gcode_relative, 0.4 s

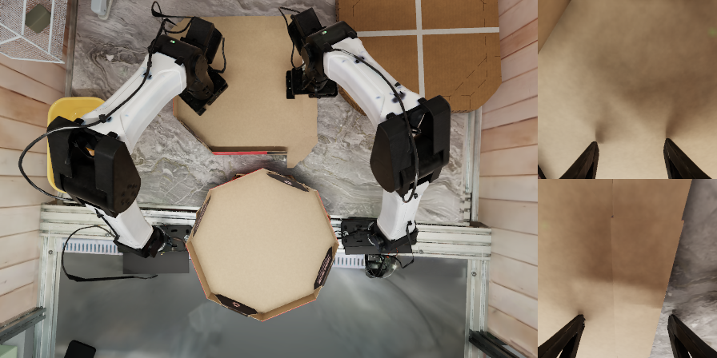R 384 -121 14, -3 3 -100, 2 -100 -3, 79. L 374 142 22, 2 -1 -100, 71 -71 2, 58. Camera 139 -13 739, 2 0 -100, -3 -100 0

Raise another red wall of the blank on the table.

T1 G91 G1 X2.5 Y4.7 Z1.0 A0.0 B-0.1 C0.0 S80.0
T2 G91 G1 X0.2 Y-2.2 Z-3.7 A0.0 B0.0 C0.0 S59.6
